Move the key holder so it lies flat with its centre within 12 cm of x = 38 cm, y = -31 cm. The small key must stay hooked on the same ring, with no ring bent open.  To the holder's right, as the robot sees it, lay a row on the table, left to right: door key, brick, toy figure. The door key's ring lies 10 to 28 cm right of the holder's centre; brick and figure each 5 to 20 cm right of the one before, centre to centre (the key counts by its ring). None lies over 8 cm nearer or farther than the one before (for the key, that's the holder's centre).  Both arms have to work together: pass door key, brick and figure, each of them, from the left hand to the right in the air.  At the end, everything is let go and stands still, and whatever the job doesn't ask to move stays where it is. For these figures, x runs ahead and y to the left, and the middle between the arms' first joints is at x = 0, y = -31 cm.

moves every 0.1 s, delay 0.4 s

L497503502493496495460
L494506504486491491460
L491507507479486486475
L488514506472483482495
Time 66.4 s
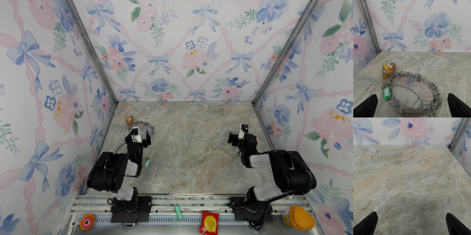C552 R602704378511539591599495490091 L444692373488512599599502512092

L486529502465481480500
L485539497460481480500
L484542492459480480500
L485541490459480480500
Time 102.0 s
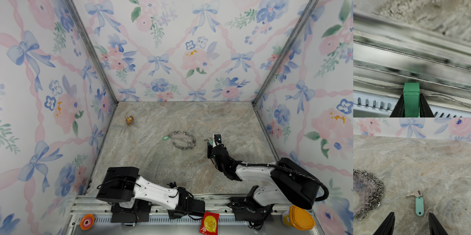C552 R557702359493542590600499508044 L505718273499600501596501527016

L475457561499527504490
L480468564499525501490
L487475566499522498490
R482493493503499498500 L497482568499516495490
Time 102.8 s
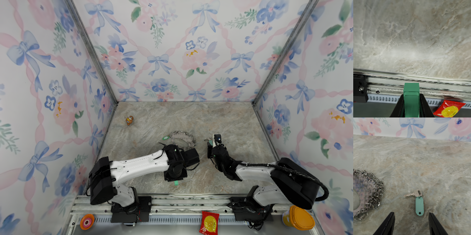C552 R556702359493542590600498508044 L500692311502600503599498514016

R444469479513502489500 L518490576501502487490
R449473487511503489500 L518490574502502487490
R452476494510504490500 L517490572501501487490
R461482507507505492500 L515491555501502489490
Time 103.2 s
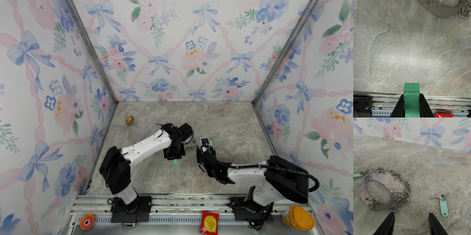C552 R533695351484535593597490520044 L500692336506600501599494515016

R468489516504504493500 L512492538500502491490
R481496524502504494500 L509494515499503494490
R489501529501503495500 L508493505498503495490
R497503531501502496500 L508494500499503495490
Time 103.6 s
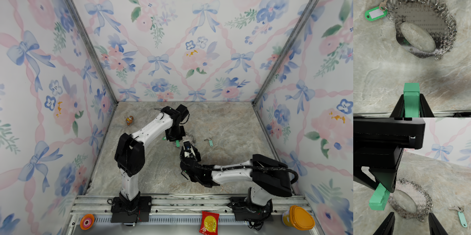C552 R513688348485526595597483520044 L504691362514599505597485519016

R497503530 L507495500499502496490
R494499521 L507496501500502496490
R492495514 L507496501500502496490
R492494507 L506496502500502496490
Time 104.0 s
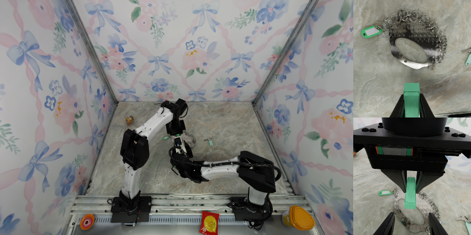C552 R508689355489526596596478517044 L504690365516599504597484518016

R494494505 L505497502500501497490
R495495504 L503498501
R496495504 L500500501
R497495504
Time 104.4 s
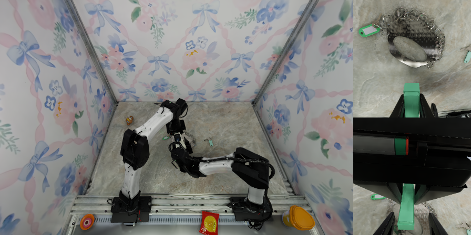C552 R508690360489526596596477517044 L505689365518598503597482517016

R496495504
R497496504
R499498503
hold
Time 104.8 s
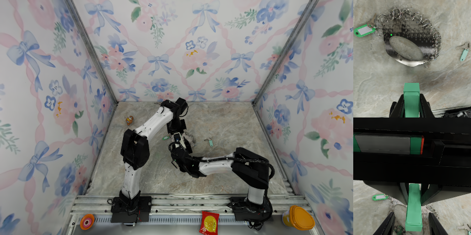C552 R507690360488526596596477518044 L506689365520598503597480516016

hold
hold
hold
R502500500500500500460
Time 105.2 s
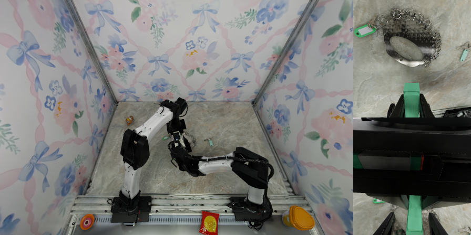C552 R507689361488525596596478517044 L506689365520598503597480516016

R503500500500500500460
R503500500500500500477
R502500499500500500485
R502500499500500500485
R502500499500500500485
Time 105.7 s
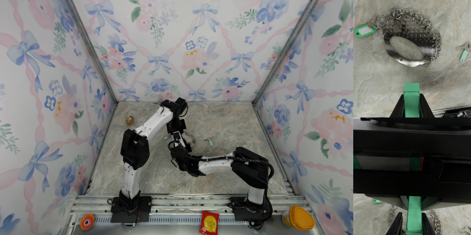C552 R507689361489525596596478517016 L505689365519598503597480517016

R502500499
R502500499
R502500499
R502500499
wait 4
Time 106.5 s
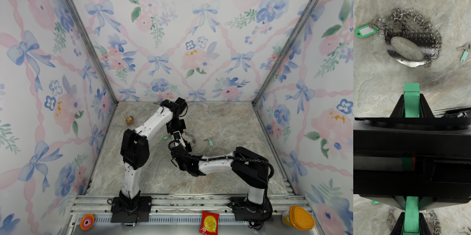C552 R507689361489525596596478517016 L506689366520598503597480517016

L500498500500500500540
L499497501500500500540
R500499497 L494488506501500500540
R499497495 L490479510501501500526
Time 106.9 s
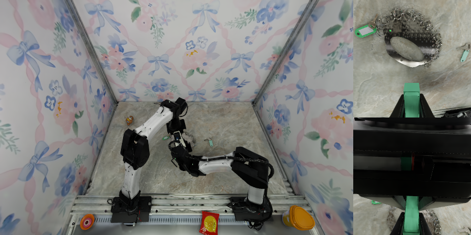C552 R507689361489524596596478517016 L506689365520598503597480517016

R507497490500501502490 L472481516505503501520
R516498486 L456488517508505502508
R536503491498503505490 L437504517513508503500
R550506499497505507490 L429506520520511502500
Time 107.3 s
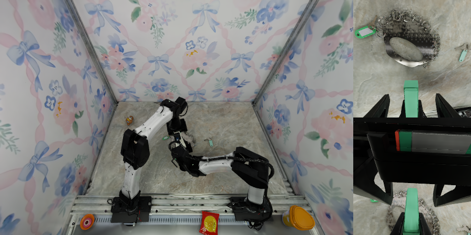C552 R508690361489525596596477517016 L506686367521598505596479516071

R563510510496507510490 L426503527527513501500
R569511519496508512490 L429501536532515500500
R569511522497507514490 L431503541533517501500
R565511521497506514490 L432505541533518501500
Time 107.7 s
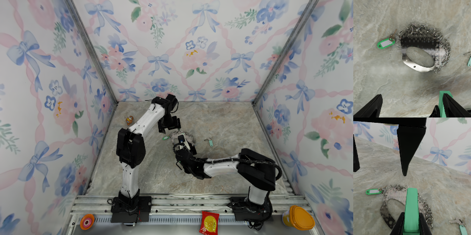C552 R518692357490528595595476517016 L488690371518598506597481512079

R561509521498504515490 L434505541534518501500
R559508522498503515490 L435502541534519501500
R557510521499502514490 L436499541535519501500
R553511521499501513490 L436497543536520502500
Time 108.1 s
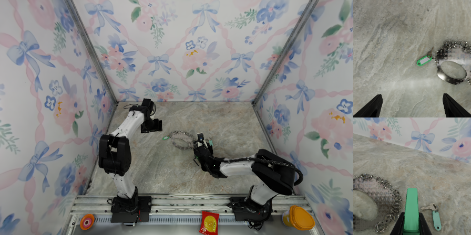C552 R546699363500535594598482507016 L462697378519595526598481499079

R543516518501498510490 L436502541535520503500
R536520516502496507490 L436510539532520503500
R527525514504494505490 L439511535531520503500
R524527513505493503490 L441507534531520503500
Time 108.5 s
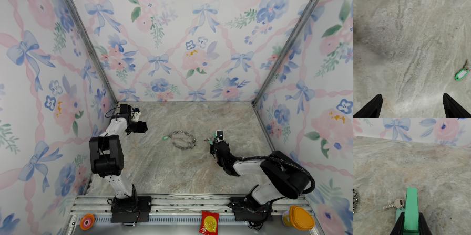C552 R571706368506541591600493496016 L437701386523585547597483484079

R514517514507493503490 L455495533529518503500
R506508514510493503490 L467487530526515504500
R498502511508494502490 L487483521519512503500
R496503506505495501490 L498484514513509502500
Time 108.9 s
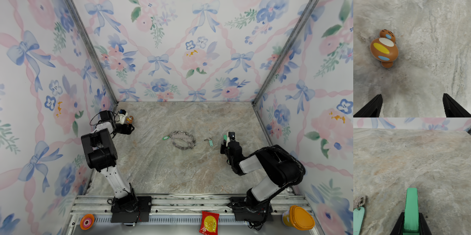C552 R586718370507547588600497494016 L414711394529574561594488469079

R496503503503497500490 L504486509509506501500
R497503502 L503489507507504500500
R498502502 L503490506506503500500
R498502501 L502491505505503499500
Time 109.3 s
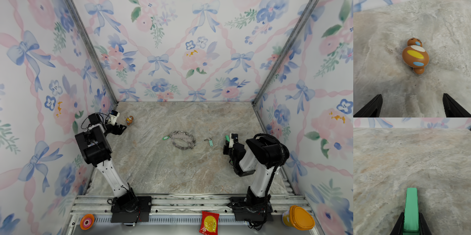C552 R589721373503541591600500497016 L405711399533564569591496460079

R498502501 L502493504504502499500
R499502501 L501495503503501500500
R499502501 L501496503
R499502501 L500498501
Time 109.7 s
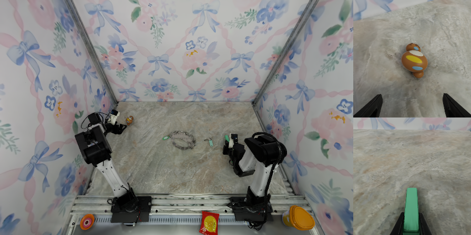C552 R588721373502539592600500498016 L405710400535562571590498457079

hold
hold
hold
hold
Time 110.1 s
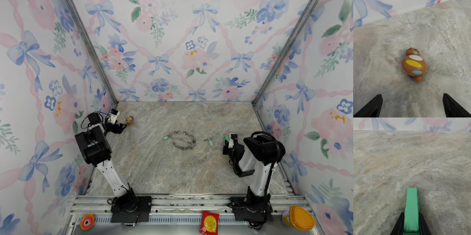C552 R588721373501538592600499499016 L406708401536560572590499456079

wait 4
R500501499499500500530 L506507509
R501501499499500500530 L513514519
R501494496499500500523 L518523530499498500500
R500485495 L519531536499497500500
R498471490 L512530534499496500500
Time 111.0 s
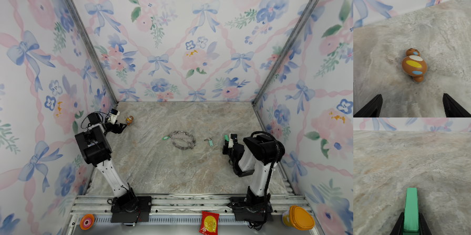C552 R588721374501538592600500499021 L406708402536559572590499456079

R496461486 L505524531500495501500
R492457483 L498514524501495502500
R488461481 L496509518501496502500
R491478481495502500500 L494506510500497502500
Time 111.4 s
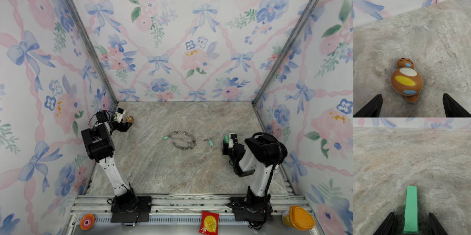C552 R588719372501540592600499499044 L415716410538560571589497454079

R496491484493503499500 L494506507500497501500
R501503491493504499500 L494507504499497501500
R502503496495504500500 L495507503
R502498499499504501500 L496508503
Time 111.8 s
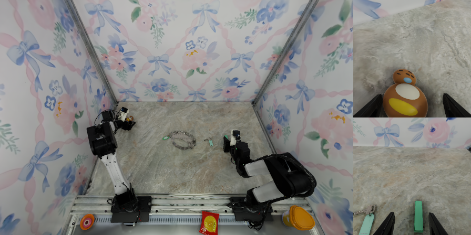C552 R583701368497533594600500503044 L416718415537559572590499456079

R501492502502503502500 L496508503
R500489503504503502500 L496507503
R500487504504503502500 L497504502
R500487504504502502500 L499500502
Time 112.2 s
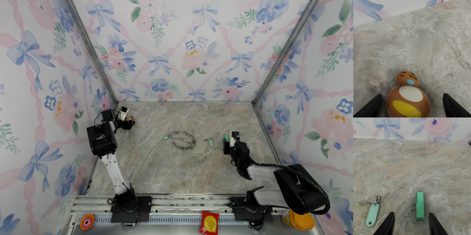C552 R583704365499542591600498502044 L415718416536559572590499456079

R501490503504502502500 L500498501
R501496501
hold
hold
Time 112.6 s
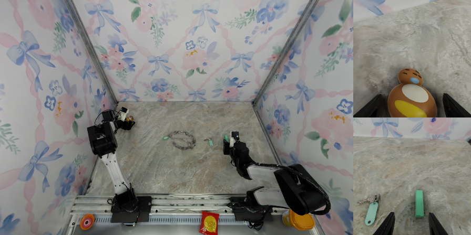C552 R583703366500541591600499500044 L414720416534560572591499458079

hold
hold
R499502499
R500503499
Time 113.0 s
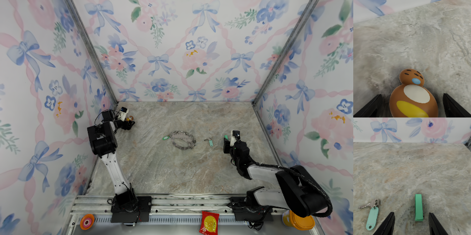C552 R584701366501539592600500499044 L414720416534560572591499458079

R500504498
R501504498
R501503498
R500502499
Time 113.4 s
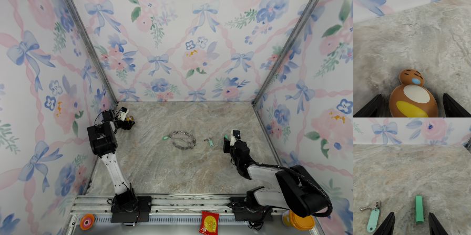C552 R583701366501538593600500499044 L414720416534560572591499458079

hold
hold
L500500500500500500460
L500500500500500500460
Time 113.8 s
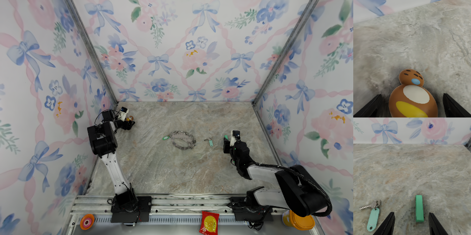C552 R583701366501538592600500499044 L414720416534560572591499458079

L500500500500500500460
L500500500500500500460
L500500500500500500460
L500500500500500500460
hold
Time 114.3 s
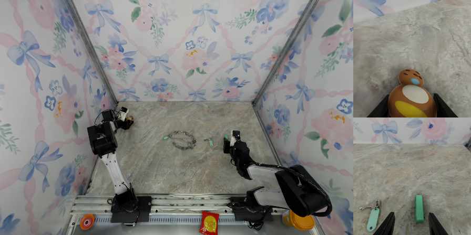C552 R583701366501538592600500499044 L414720416534560572591499458053

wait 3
R500501500499500499524 L503485497
R500501500499500499524 L507471494
R501501500499500500513 L520460486502499500490
L531452480505498501490
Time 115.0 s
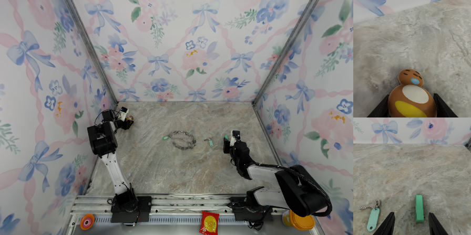C552 R583701366501538592600500499044 L414720416534560572591499458053

R501498501 L548458474509496502490
R500497501 L558467474513495503490
R487491501492499502500 L563476473515493503490
R473485502483498505500 L562477476517490503490
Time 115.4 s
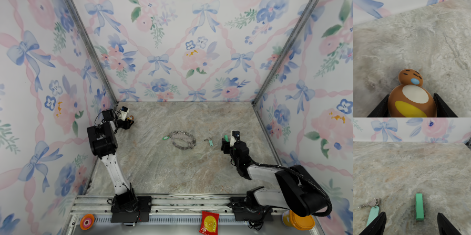C552 R583702366501540592600499499068 L420714412535561572591498458053

R458476502474497507500 L558471480520488504490
R453481496466497508500 L556466483522487504490
R454496487457497506500 L554463484524486503490
R456509479451497505500 L553464483524484502490
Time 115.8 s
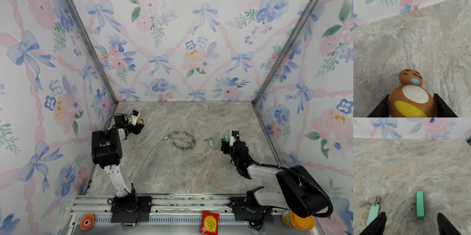C552 R580700367499545589600501501068 L444712398534557575591501458053

R457512475449497505500 L552466481523483501490
R457507472449497506500 L551465480523483501490
R456501471451497506500 L549464480523482500490
R454496470451496507500 L547465479522481499490
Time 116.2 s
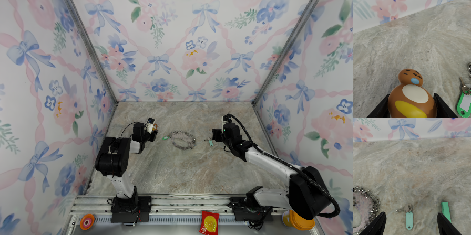C552 R562686373489565575599511505068 L469709388529548583591512461053

R454499469456496505500 L547471478521480498490
R454502469460497504500 L546479476518479499490
R458513469470498502500 L545479478518479498490
R461519473478499500500 L544476479518480497490
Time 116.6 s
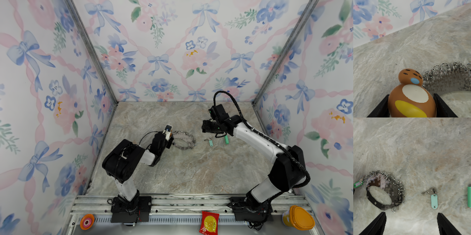C552 R545681374480588543598521503068 L495703377526533591592521466053

R473529477485501499500 L529478485515481497490
R480532487490501499500 L516484490511483498490
R489532494493502499500 L498489497507486500490
R491533499495502500500 L489493502504489500490
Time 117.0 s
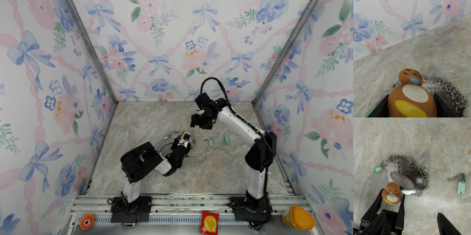C552 R529681371475595517597525500068 L518699366519519596594526477053

R492528499496501500500 L488497503503492501490
R493521498 L491499503502494501490
R494513498 L493499502501495501490
R495509496 L493500502501496501490
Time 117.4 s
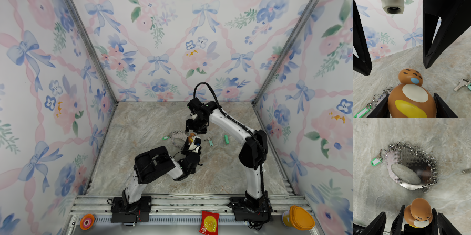C552 R525689368476596512597524498068 L524696363510510599596526487053

R497509495 L495500502501497501490
R498510494497500500500 L497500502
R498510494496500500500 L498501501
R498509494496500499500
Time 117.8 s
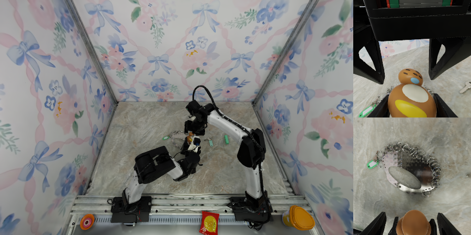C552 R524692369476596512597525498068 L523695363507509599596526491053

R498505495
R499504496
R500501497
hold
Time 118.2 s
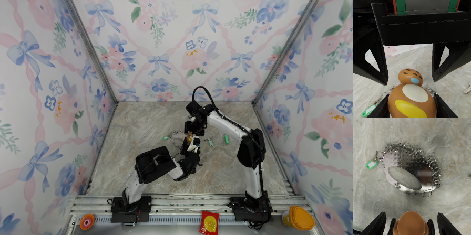C552 R523694369476596511597525497068 L522695363505508600596527493053

hold
hold
hold
R499498501
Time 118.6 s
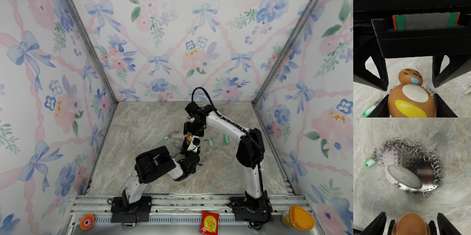C552 R523695368476597509597524497068 L522695363505508600596527493053

R499499501
hold
hold
hold
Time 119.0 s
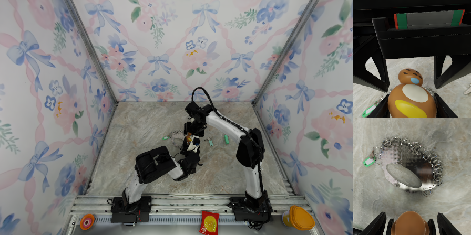C552 R523695368477597509597524497068 L522695363505508600596527493053

R500500499501500500460
R500500498501500500460
R500500498501500500460
R501501498500499500464
R501501498500499500464
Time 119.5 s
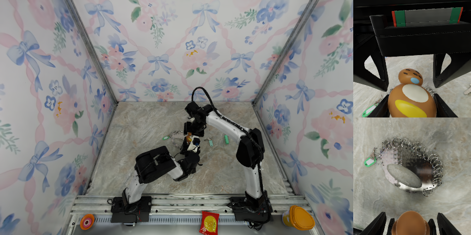C552 R523695368477597509597524497050 L522695363505508600596527493053

R501501498501499500464
R502501498
R502500498
R502497497 L502497500
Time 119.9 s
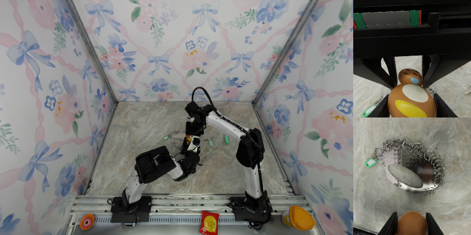C552 R523694368476597509597525496037 L522695363505508600596527493053

R503497497501496498467 L504497500
R504497497501495498468 L505497500
R503497497501495498468 L505497500
R503498497501495498490 L505497500
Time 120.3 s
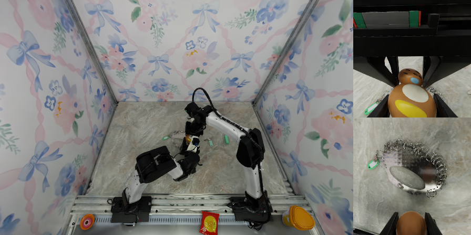C552 R522695368474596510596527492033 L521696364502508600596527496053

R503498497501495498490 L504497500
R503498497500496498490 L504498499
R503499497500496498490 L504499499
R502500497500496498490 L503499499
R502499497500496498490 L503499499499502500526
R502500497500496498490 L503499498499502500526
